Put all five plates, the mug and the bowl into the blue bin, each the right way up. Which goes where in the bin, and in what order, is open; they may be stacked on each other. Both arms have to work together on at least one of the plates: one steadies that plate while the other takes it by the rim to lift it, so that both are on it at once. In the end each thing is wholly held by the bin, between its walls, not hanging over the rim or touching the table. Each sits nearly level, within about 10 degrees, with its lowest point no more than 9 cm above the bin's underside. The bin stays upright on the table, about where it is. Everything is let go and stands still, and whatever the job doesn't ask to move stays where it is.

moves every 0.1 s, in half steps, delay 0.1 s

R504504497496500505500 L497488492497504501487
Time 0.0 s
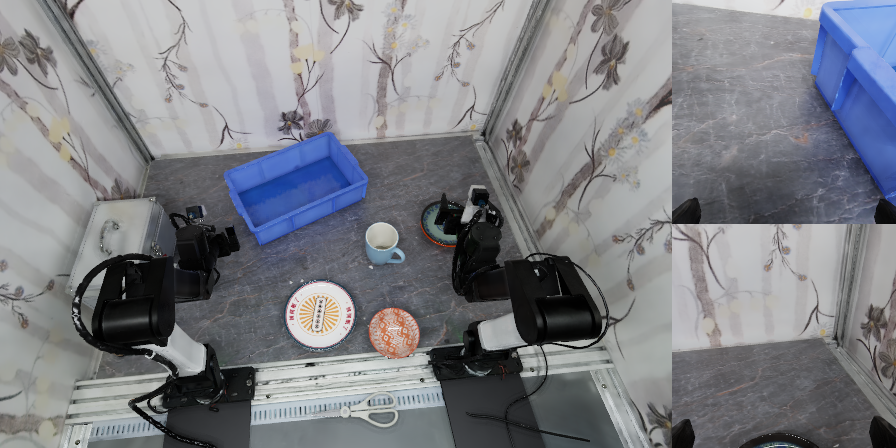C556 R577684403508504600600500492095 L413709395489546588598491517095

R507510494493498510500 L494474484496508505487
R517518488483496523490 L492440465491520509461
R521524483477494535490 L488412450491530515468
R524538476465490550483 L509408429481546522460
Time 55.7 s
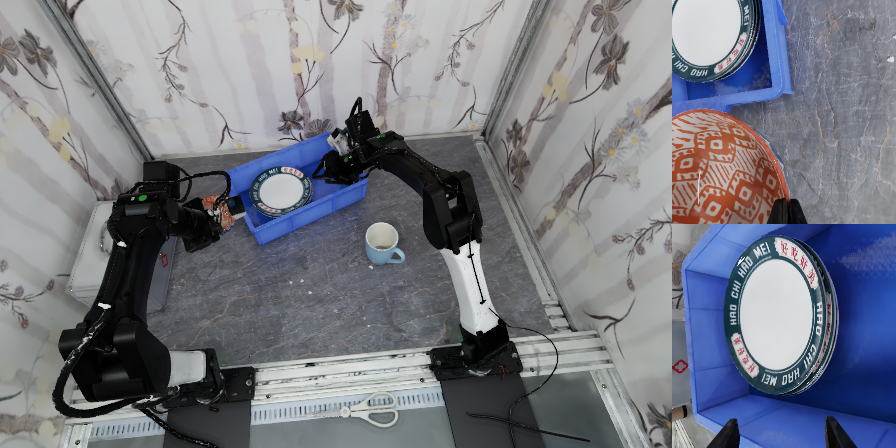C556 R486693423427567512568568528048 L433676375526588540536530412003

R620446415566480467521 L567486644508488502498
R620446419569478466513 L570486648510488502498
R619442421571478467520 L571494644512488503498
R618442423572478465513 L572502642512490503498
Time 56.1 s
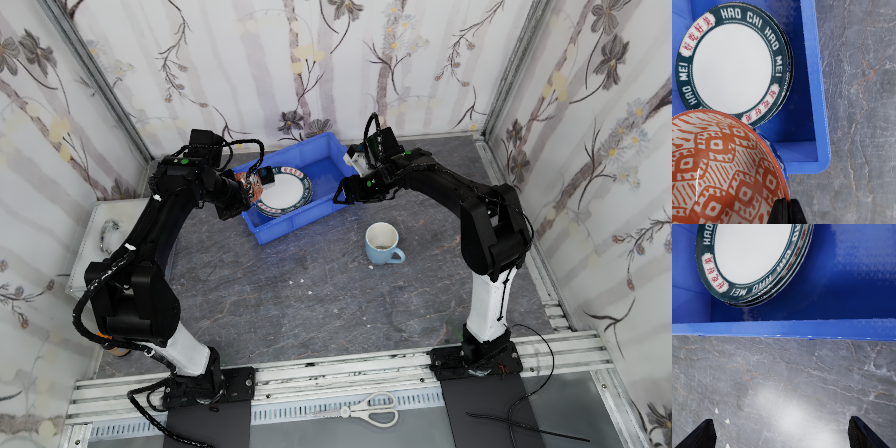C556 R504692403438577517573548549074 L446678395525589539537529412003

R613456425568480468516 L565510630510490502498
R609472428561482469509 L557516619510492502498
R598492433551486476508 L538510593510492502498
R591506439543488478500 L527504570510494502498
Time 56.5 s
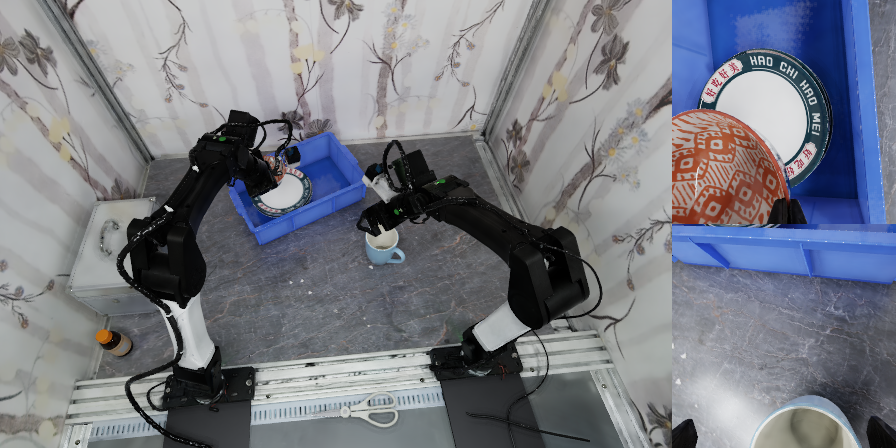C556 R522690384449581530570518569093 L458683414524589540538529412003

R578512453535492486500 L512492545510494502498
R567512465531496490500 L505484531510496502498
R548502483527500495500 L502484523510496502498
R534496494523502498500 L501486521510498502498
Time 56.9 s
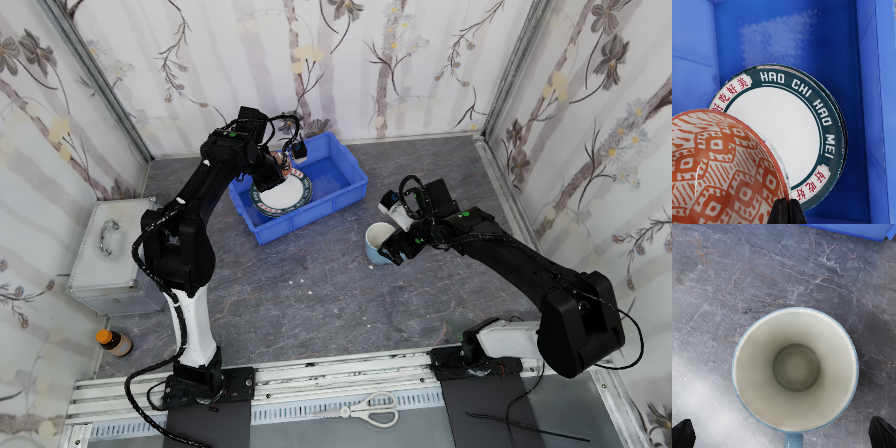C556 R532696373454582535567507574094 L460684417524588540539529413003

R521486508522502501500 L501486521510498502498
R516482514519504502500 L501486521510498502498
R512480517516506503500 L502488519508498502498
R510480516515506505500 L503490517506498501498
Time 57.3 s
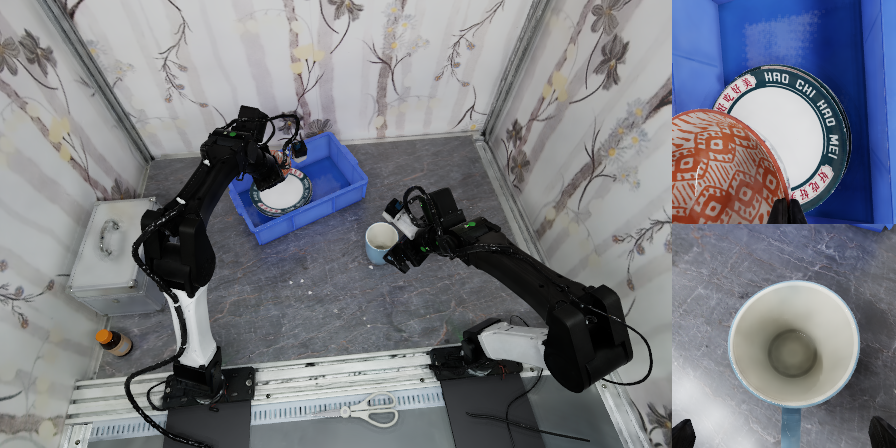C556 R534697372454581536566504575094 L460682419523588542540531414003

R508480515514506504500 L501496512
R508480515514506504500 L500502504
R507482514512504503500 L500504500
R505488509507504503500
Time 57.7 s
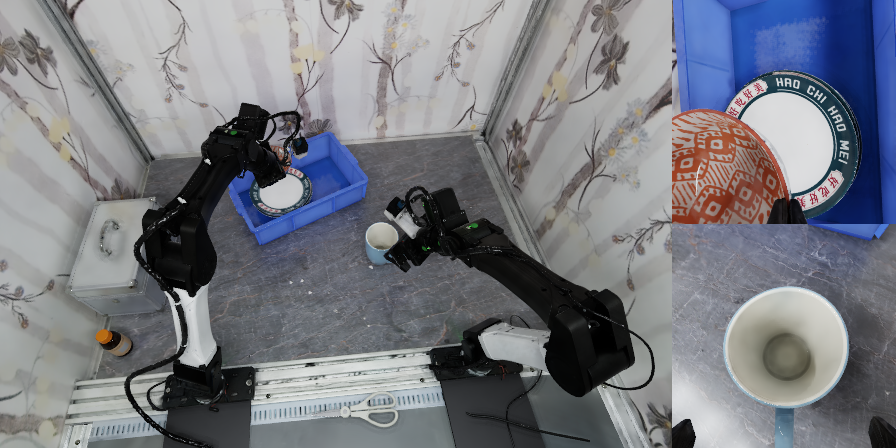C556 R535695374454579541567501574094 L460682420522587544540533415003

R502498505
R500500500
hold
hold
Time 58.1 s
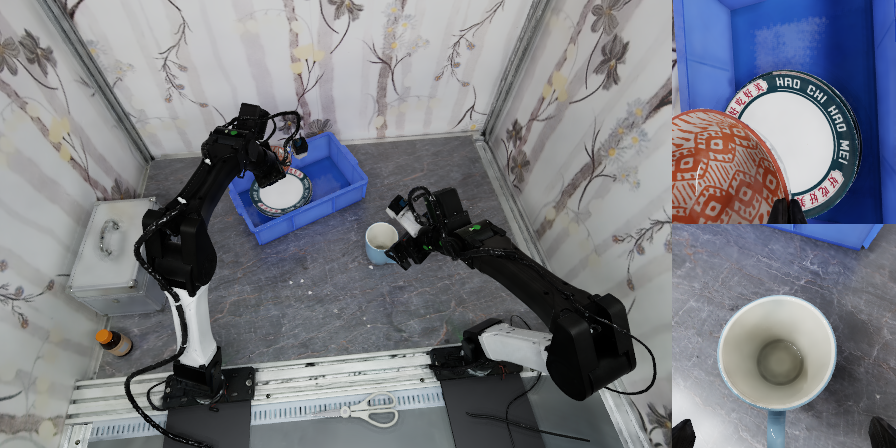C556 R535694374454578542568500574094 L460682420522587544540533415003

hold
R490510506 L500510500502502501498
R481520513502500501500 L501520503
R469538523 L504544506507500499498
R460552528501500503500 L506566507509500500498
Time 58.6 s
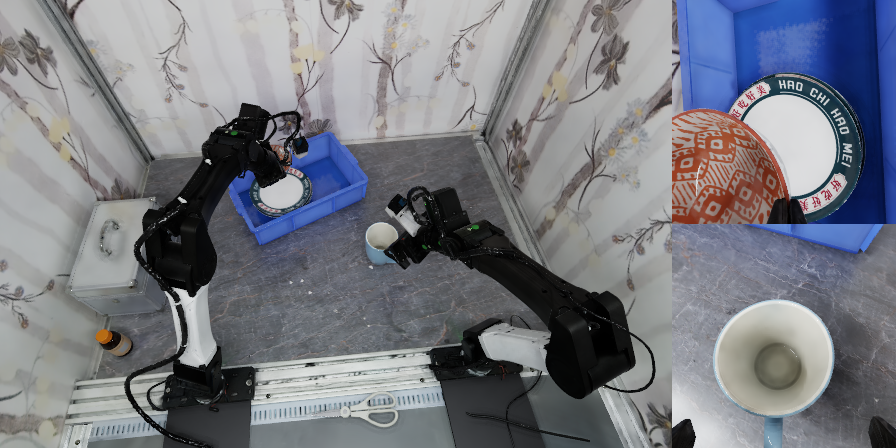C556 R534696376454577543568500573094 L461683421523586545540534415003

R460552534 L506578507509500500498
R460546539 L506560511514500498498
R462534538505502504500 L504542520520500496498
R464528534505502504500 L503540517517500497498
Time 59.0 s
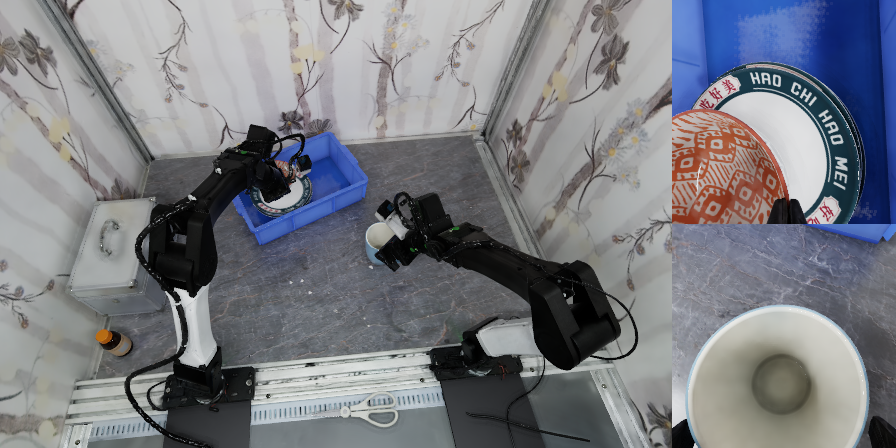C556 R529705379454579542568500574094 L461698420522587545540534415003

R473520525 L501530512512500497498
R481514517 L498526508509500500498
R486506511 L496528498
R491506505 L494530493
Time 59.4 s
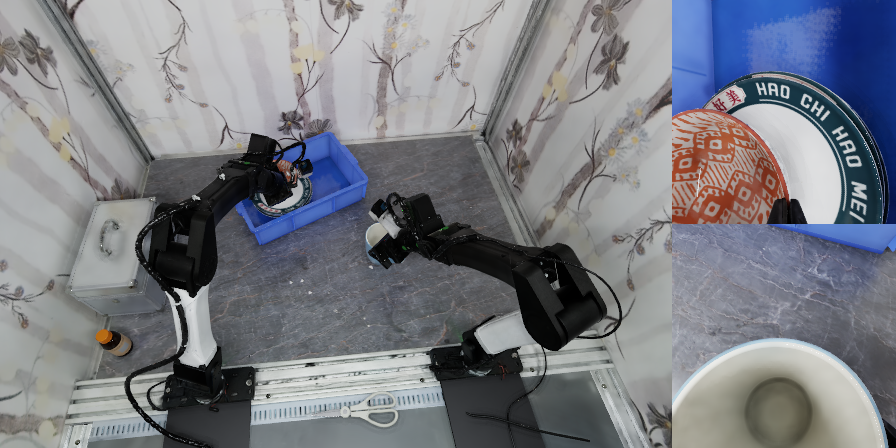C556 R526708383453577544568500573094 L462701424524582552540540418003

R493506501500500500460 L494528489
R494508499498500499460 L493528486495500502498
R496508498498500499460 L492528483493500501498
R496508498498500499460 L492528483492500503498
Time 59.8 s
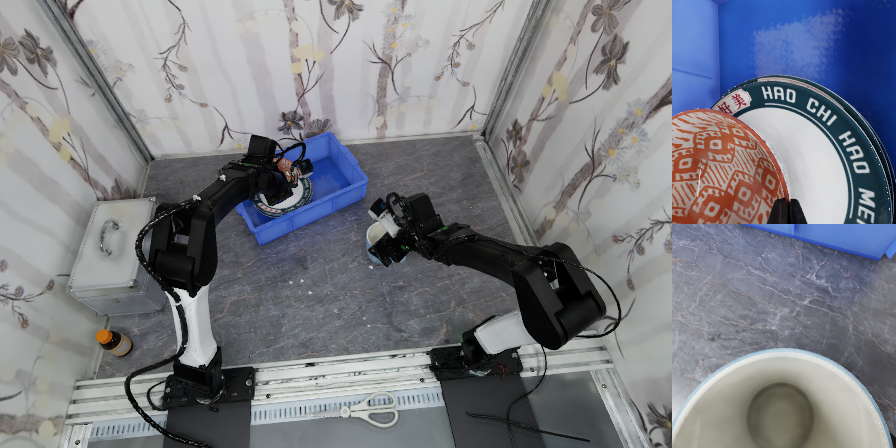C556 R526708383453576545568499573085 L462701425524581553540541418003

R496508498498500499460 L493528481492500503498
R496508498 L493528481490500502514
R496508498 L491526481490500502510
R500508496 L491524481489500504507
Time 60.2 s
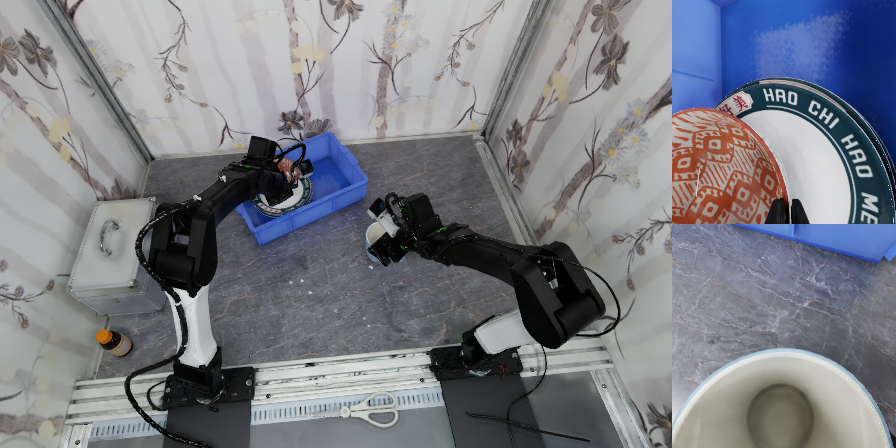C556 R525708384453576545568499573085 L462703424524581553540541418014

R500508496 L495514487492500503500
R501508494 L497506492
R503508495 L498504495
R503500495 L501502494497500501517
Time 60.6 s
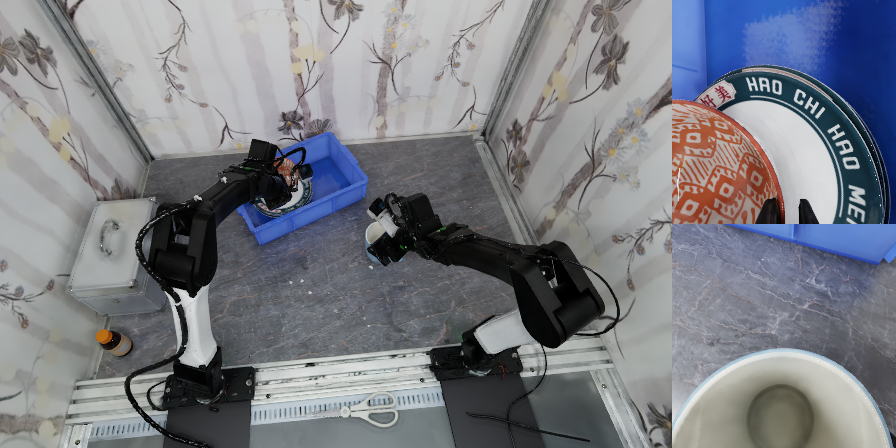C556 R525708384453576545568499573085 L462705422523583551540539417013

R503492495 L503500495500500500517
R498470499 L501492494501500498510
R495450506496502500490 L501486494
R484416524499506502490 L498464490
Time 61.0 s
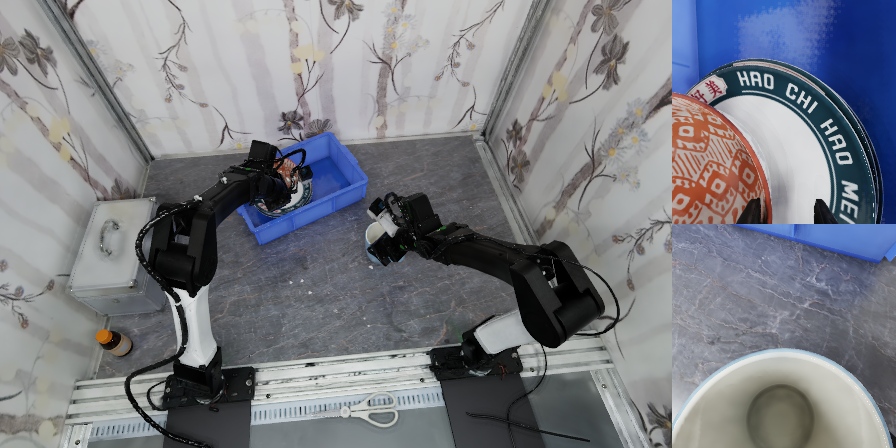C556 R525708383454578543568500573085 L461706421523584549540538416030

R474384545506508505490 L495446487
R457352573515512511490 L491418478
R448334591520514514490 L490390475507500499500
R447334594520518514490 L487370467510500498500
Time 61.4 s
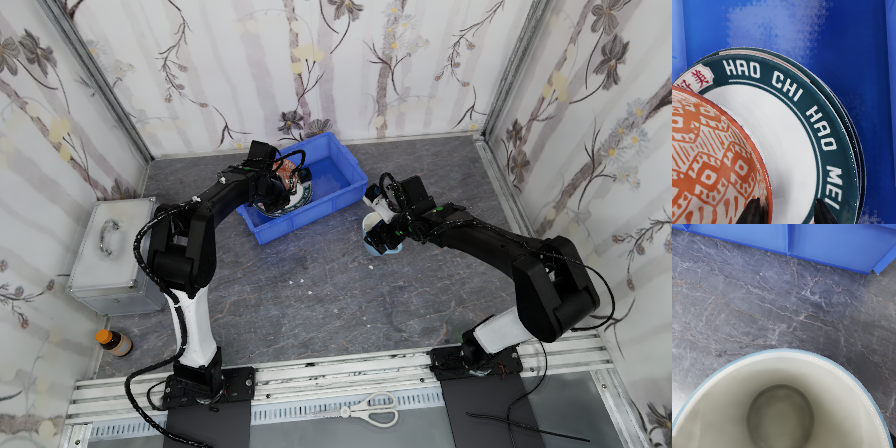C556 R521695390457579543572501570085 L460703417522586546540535415030

R451338590518518513490 L481362465512500497500
R453350591516520512490 L465376444512500497500
R455356591516522512490 L452390424512500497500
R448376601518524513490 L435416399509500495500
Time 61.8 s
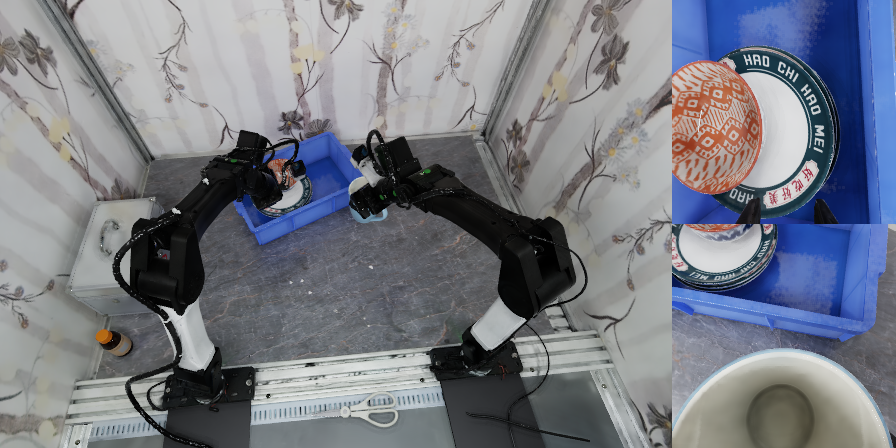C556 R512679404459577549578501563085 L456687409521585549540538416030

R445390607520526514490 L429440378506502496500
R440418618521528516490 L433454380504504495500
R438434623523530517490 L438456387506504496500
R438450628525530518490 L458460416506506496500
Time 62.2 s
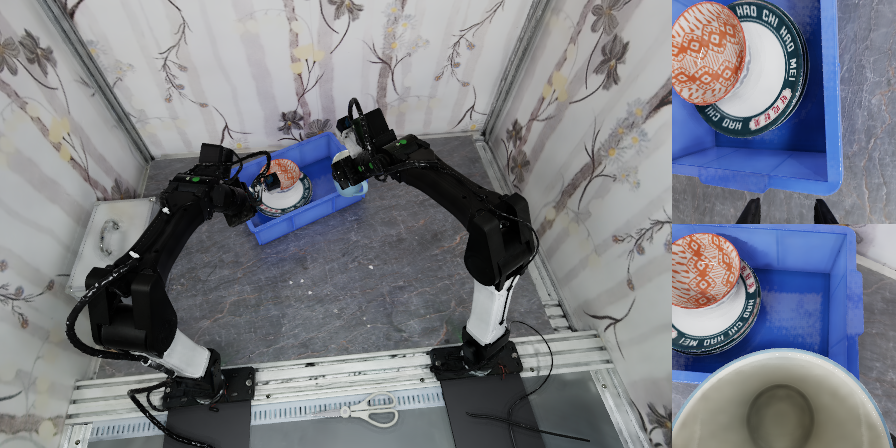C556 R503675419463575554583501555085 L444682392520585549542538417030

R437456629528530520490 L473470436506506496500
R444452619530528521490 L491480467504508495500
R448444610532526522490 L501490483503506495500
R460424590534522521490 L504488495504504495500
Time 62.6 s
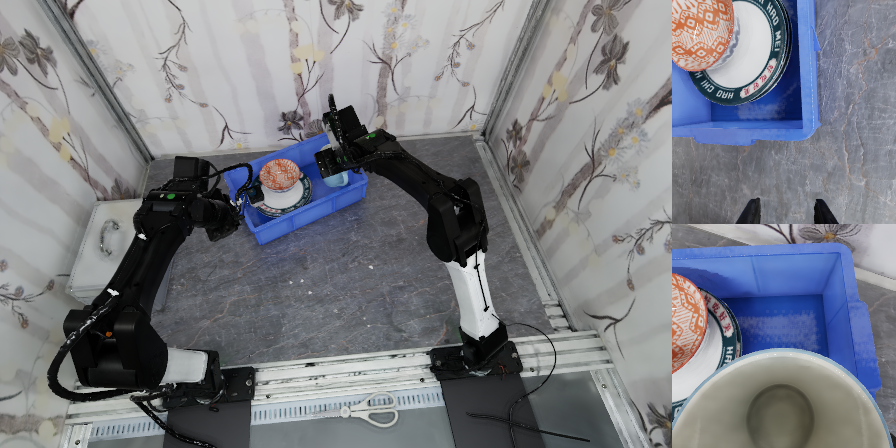C556 R494686435470576558590501544085 L439678382521584549541538417030

R470408574534518521490 L505486498506504496500
R482394553533512520490 L504486500506502496500
R487384542533508520490 L504486500506502496500
R491386533531506519490 L504484502506502496500
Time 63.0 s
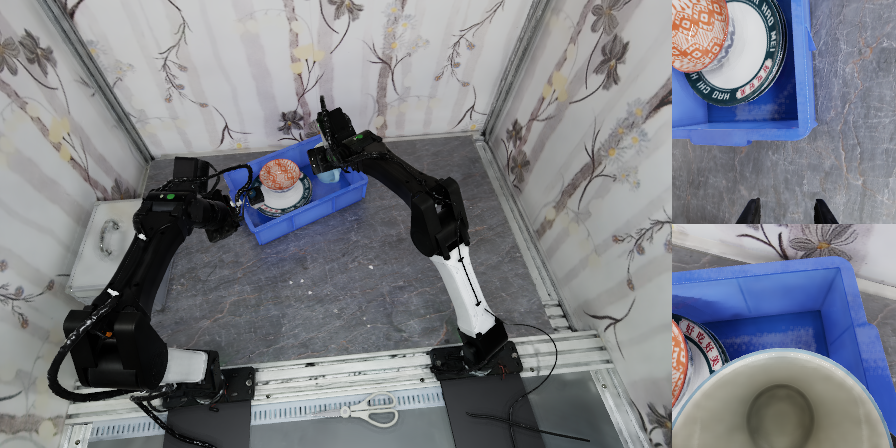C556 R490690442473574562592501538085 L439679382522585549540538416030

R492390532530504516490 L504486502505502498500
R492390532530504516490 L501490503
R492390532530504516490 L500494504
R491396529528504515490 L500496504
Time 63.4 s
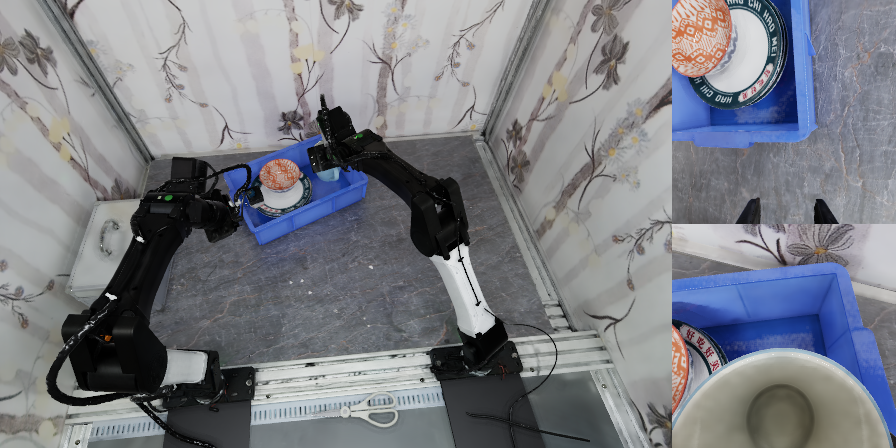C556 R490688443473573563593501538085 L439677381523584550540538417030

R494414522523502513490 L500496504
R499438513515502509490 L500496504
R501458503510500507490 L500496504
R503466499506500505490 L500496504
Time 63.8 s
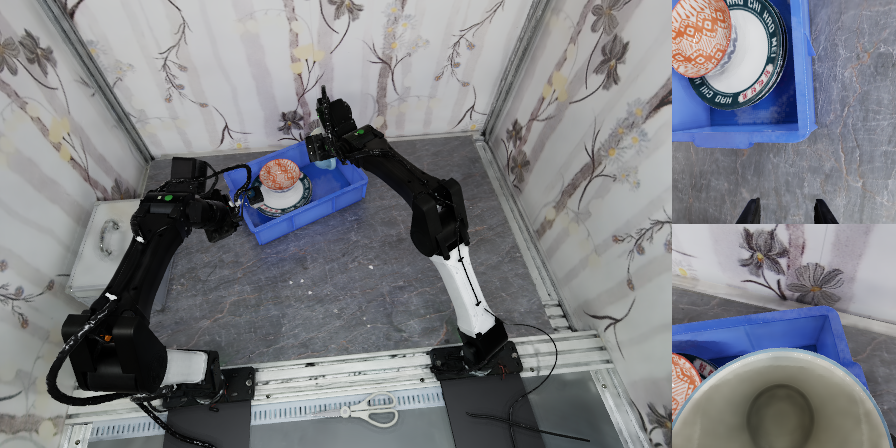C556 R488681446471565570593502537085 L439677381524584550540538417030

R504470497 L500496504
R504482497 L500496504
R504498497 L500496504
R501514498 L499498502
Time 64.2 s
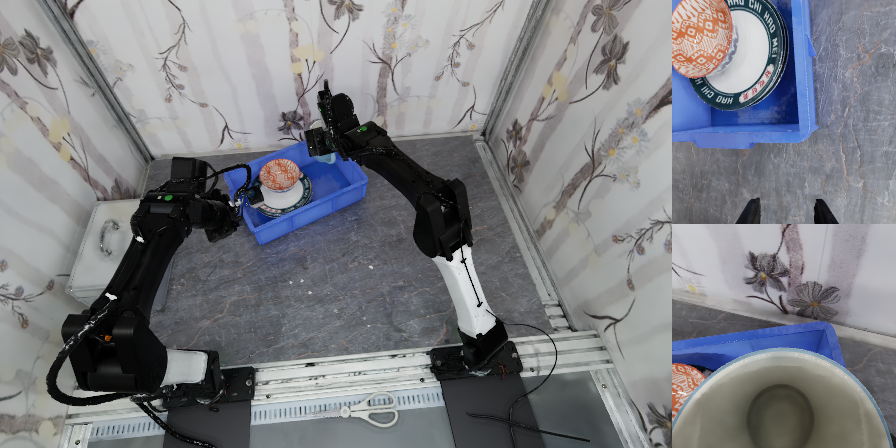C556 R488673446469561573593504537085 L439677382524583550540539417030

R501524498495500496490
R501526498494500495490
R501524498495500496490
R503524499495500496490
R503524499495500496490
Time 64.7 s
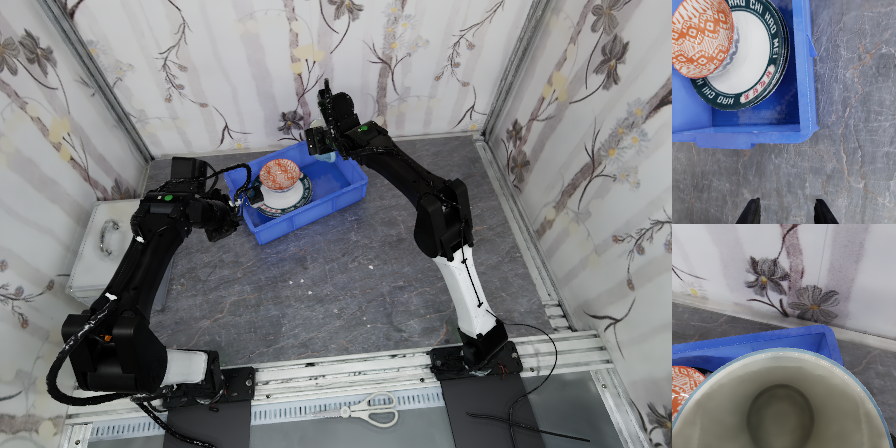C556 R488674446469561573593504537085 L439677382524583550540539417030

R501518498
R500514500
R500514500
R502512501
R500512500
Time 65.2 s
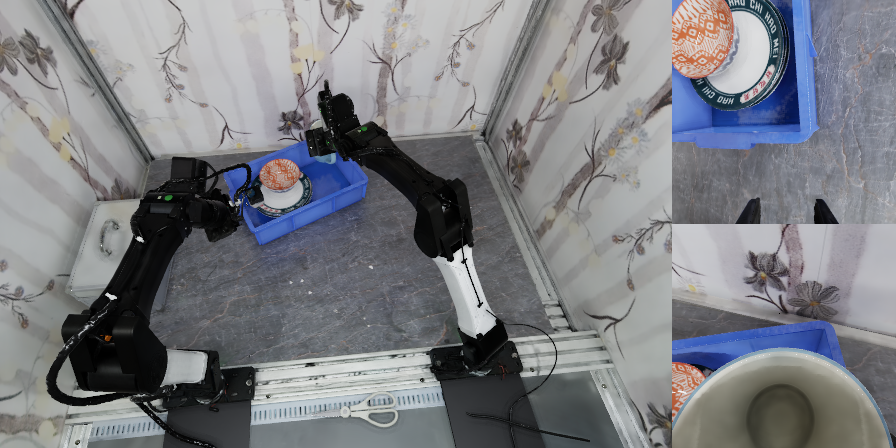C556 R488675446469562572593503537085 L439677382524583550540539417030

R500512500
R499510502
R499510502
R499518502496500498490
R497526501493500497490
R498548499488500492490
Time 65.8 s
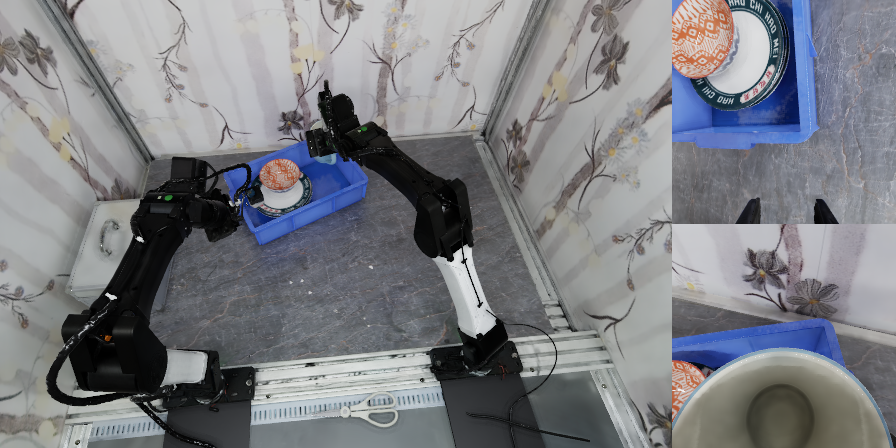C556 R489676446470563572593503536085 L439677382524583550540539417030

R495564497483500490490
R495574496481500489490
R495574496479500488490
R496570494483500490490
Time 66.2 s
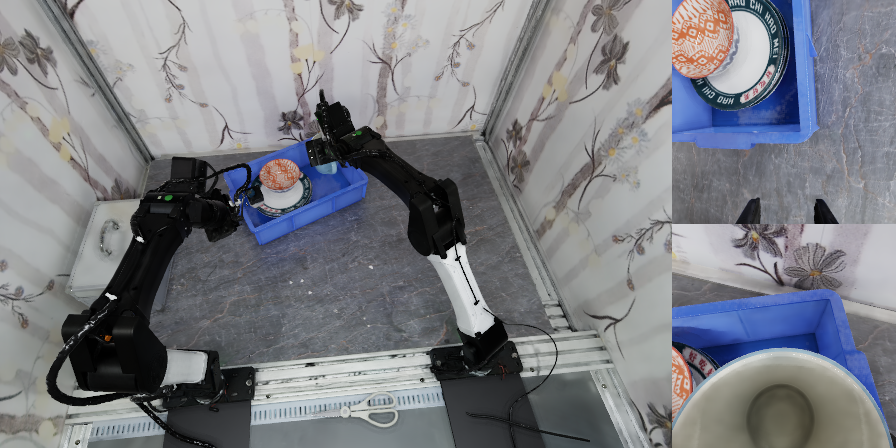C556 R489689445475572565593500536085 L439677382524583550540539417030

R494566493485500491490
R495562491489500495490
R494560493492500498490
R494552495
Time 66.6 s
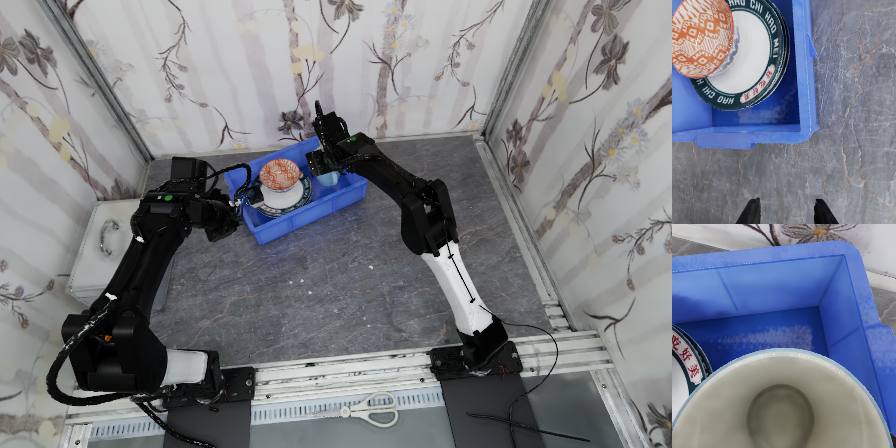C556 R489699445478577560593498536085 L439677382523583550540539417030

R493550497
R489538499
R488528501
R488518501
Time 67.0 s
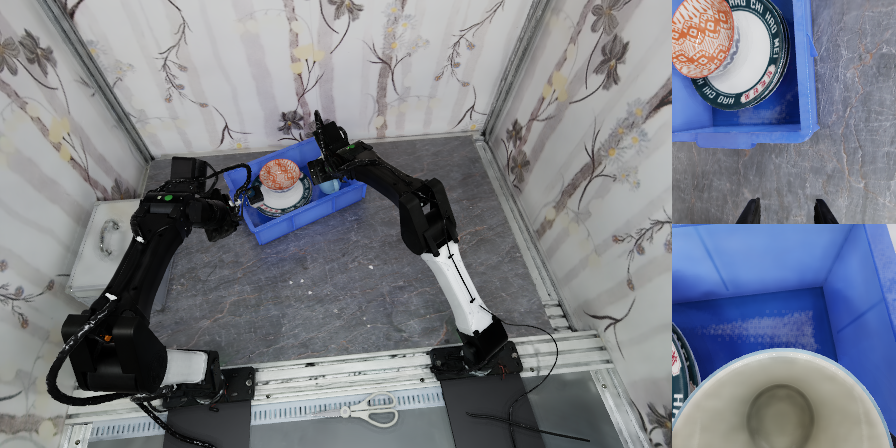C556 R490706444479578559593497536085 L439677382523583550540539417030

R488518501
R490514498
R491512496
R492510494499500502514
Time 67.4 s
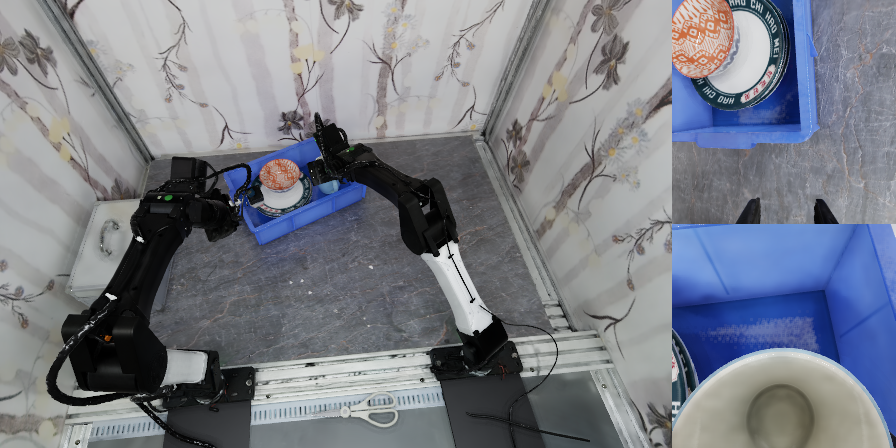C556 R489707445478577560593498536085 L439677382523583550540539417030

R494508495497500501510
R494506495497500501510
R496508489
R500506482494500499500
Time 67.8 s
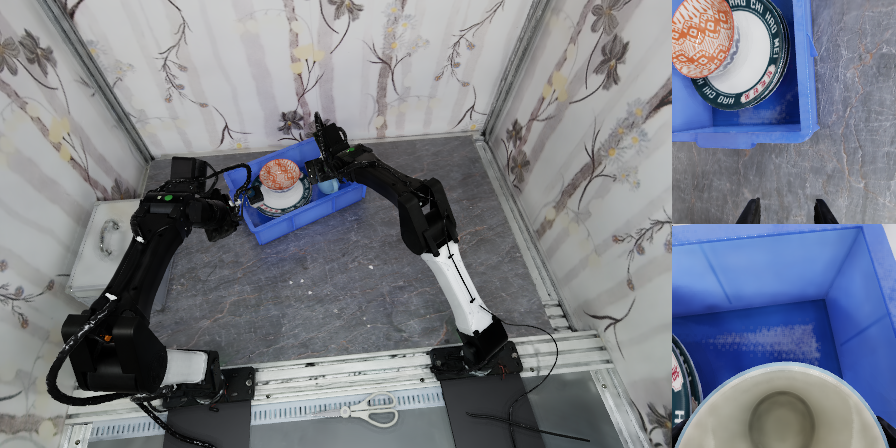C556 R489706446477575562593498536094 L439677382523583550540539417030

R501502478492500498500
R506486468492500498500
R511470457492500498500
R519446440493500497500
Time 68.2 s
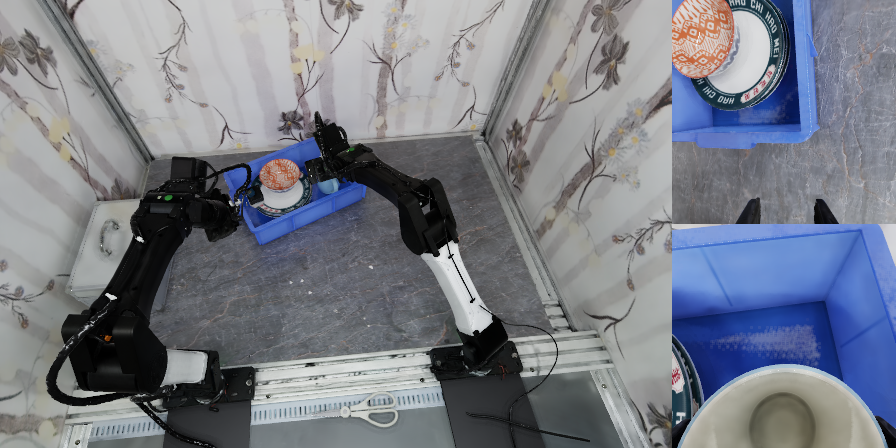C556 R489705445477575562593499536094 L439677382523583550540539417030

R524424430493498497500
R543418414492498498500
R561424403490500498500
R587442391489500495500
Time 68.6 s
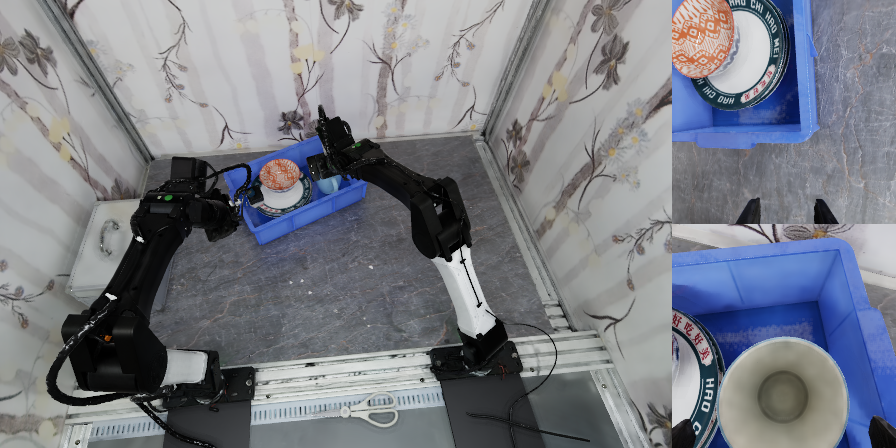C556 R493691437476574563593499537094 L439677382523583550540539417030

R598452389489500495500
R604460392489500495500
R600462401490500498500
R580476420490498498500
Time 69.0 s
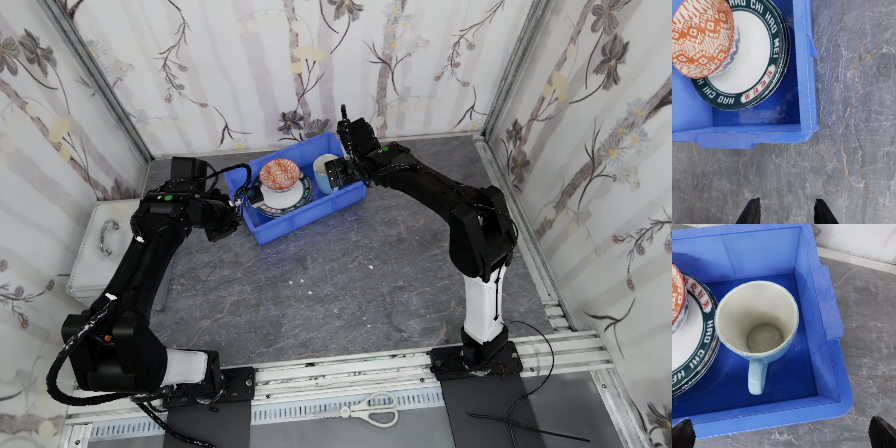C556 R508680421477574564594499535094 L439677382523583550540539417030

R560494433488496497500
R531516453486494493500
R518536462484494492500
R510540469482494491500
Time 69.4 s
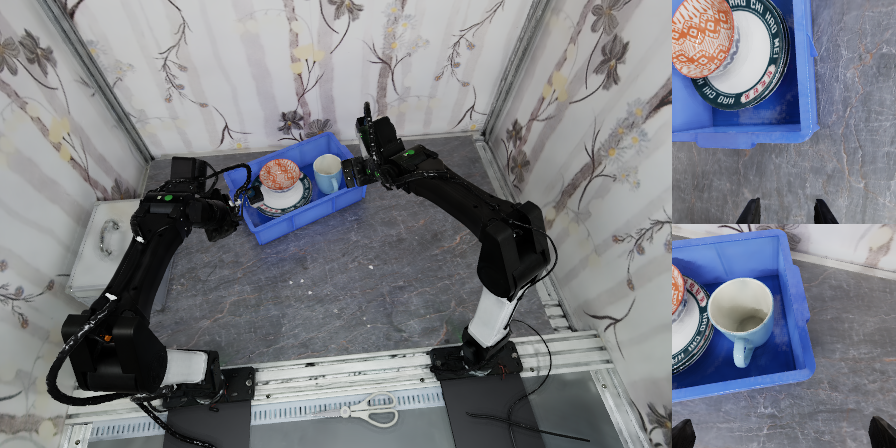C556 R514674417477572566594499534094 L439677382523583550540539417030

R510540469481494493500
R509534471483494494500
R508534473483494494500
R509530476486496493500
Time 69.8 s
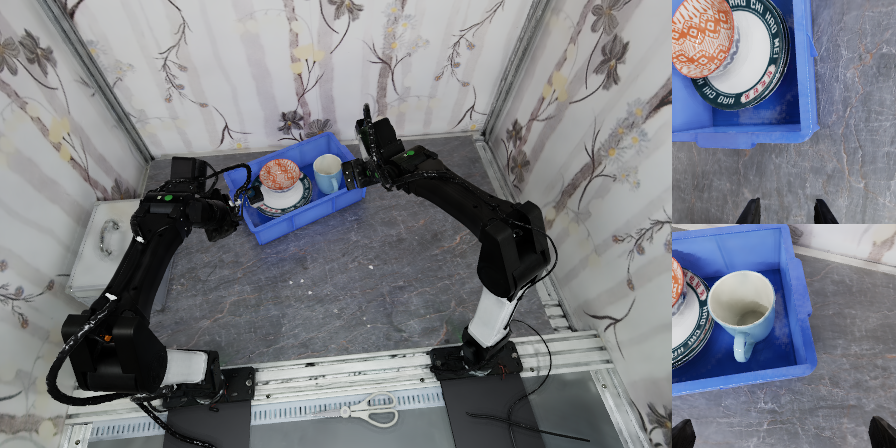C556 R514675416476573564593499535094 L439677382523583550540539417030

R509522482489498495500
R505512489495500497500
R504506495
hold
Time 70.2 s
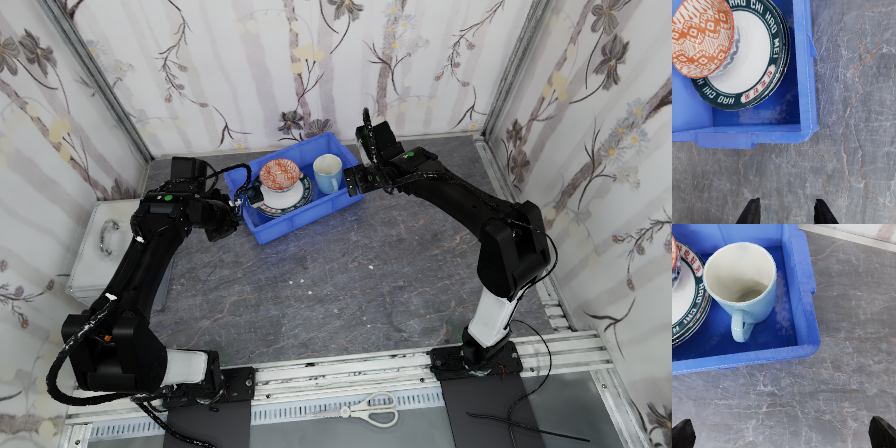C556 R515679413478578559593499537094 L439677382523583550540539417030

R501494503
R499492502
R499492502
R499492502
R499494502
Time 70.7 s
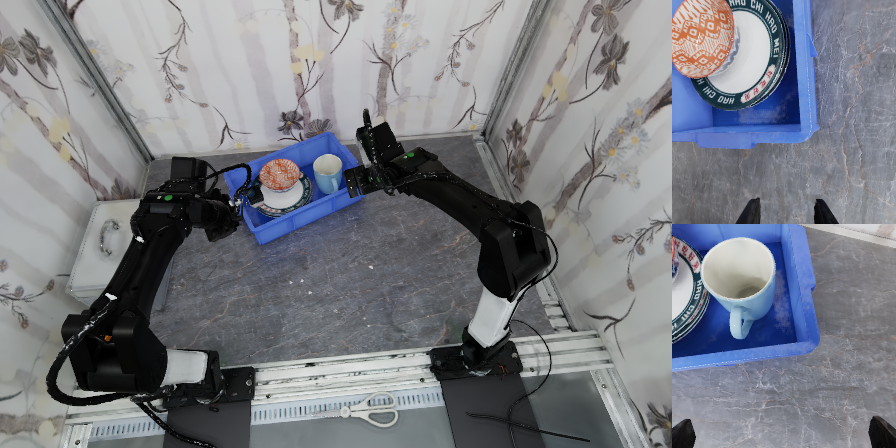C556 R515679413478578559593499537094 L439677382523583550540539417030

R498496504
hold
hold
hold
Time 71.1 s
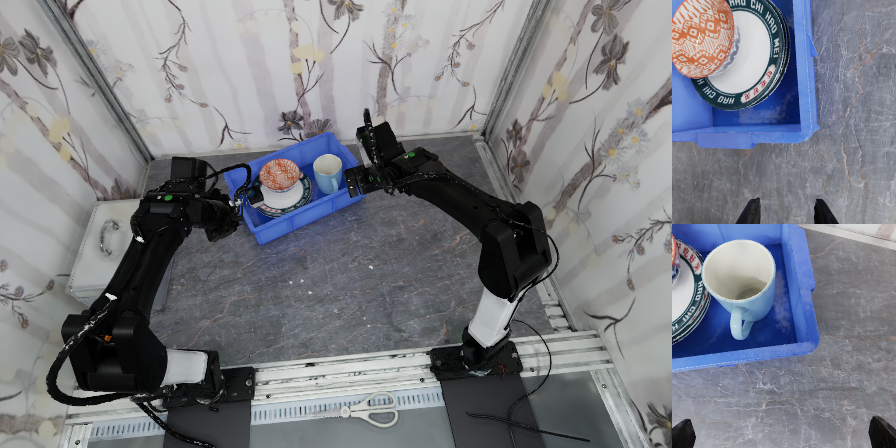C556 R515679413477577559593499537094 L439677382523583550540539417030

hold
hold
hold
hold
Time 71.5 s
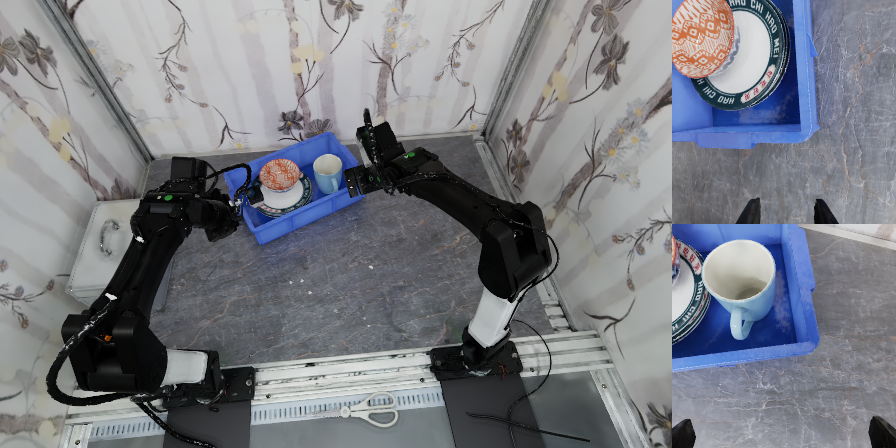C556 R515679413477577559593499537094 L439677382523583550540539417030

hold
hold
hold
hold
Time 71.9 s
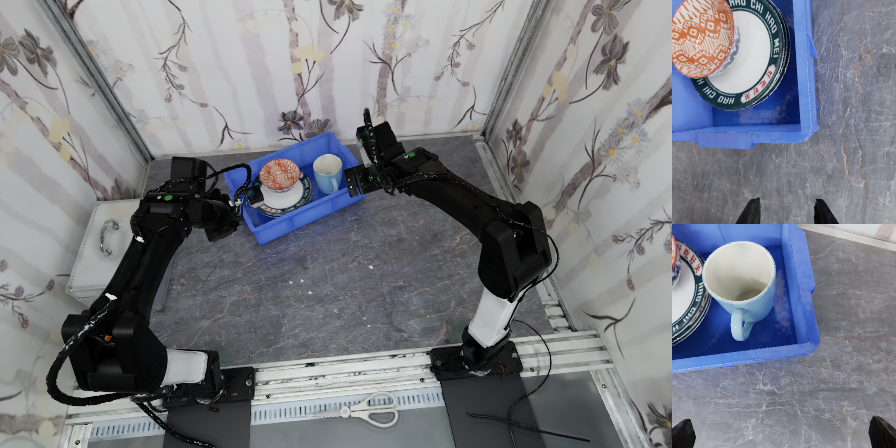C556 R515679413477577559593499537094 L439677382523583550540539417030

done
